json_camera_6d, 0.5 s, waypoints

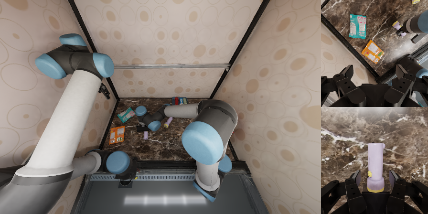R -133 207 884, 0 64 77, -100 4 -3, 56. L -344 -75 603, -1 64 77, 77 50 -41, 85. Camera 884, 0 -64 -77
{"right": {"position": [-0.133, 0.207, 0.884], "rotation": [0.050, 0.769, -0.637, -0.999, 0.038, -0.033], "gripper": 0.056}, "left": {"position": [-0.344, -0.075, 0.603], "rotation": [0.642, -0.584, 0.497, 0.767, 0.496, -0.408], "gripper": 0.085}}

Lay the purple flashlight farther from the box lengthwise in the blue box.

{"right": {"position": [-0.134, 0.243, 0.911], "rotation": [0.067, 0.766, -0.639, -0.998, 0.053, -0.041], "gripper": 0.056}, "left": {"position": [-0.344, -0.075, 0.603], "rotation": [0.642, -0.584, 0.497, 0.767, 0.496, -0.408], "gripper": 0.085}}
